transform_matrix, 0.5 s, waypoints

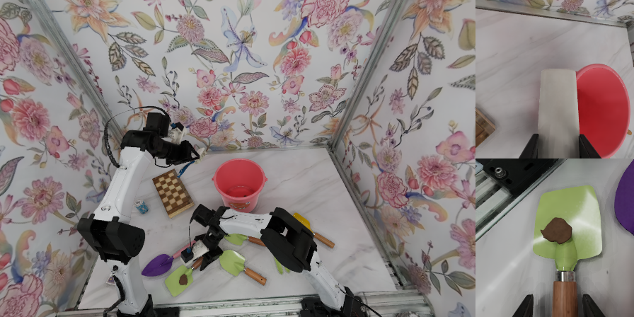R 163 145 25, -48 51 -72, 76 65 -4, 42. L 463 148 279, 42 -49 -76, -17 -87 47, 33. Camera -58 -13 822, 68 -1 -73, -5 -100 -3
right matrix: -0.448 0.756 -0.478 0.163 0.563 0.654 0.506 0.145 0.695 -0.042 -0.718 0.025; gripper: 0.042
left matrix: 0.890 -0.170 0.423 0.463 0.068 -0.868 -0.492 0.148 0.451 0.467 -0.761 0.279; gripper: 0.033

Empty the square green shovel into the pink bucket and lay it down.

right matrix: -0.456 0.755 -0.472 0.167 0.537 0.656 0.531 0.152 0.710 -0.011 -0.704 0.029
left matrix: 0.890 -0.170 0.424 0.463 0.069 -0.868 -0.492 0.148 0.451 0.467 -0.761 0.279; gripper: 0.000
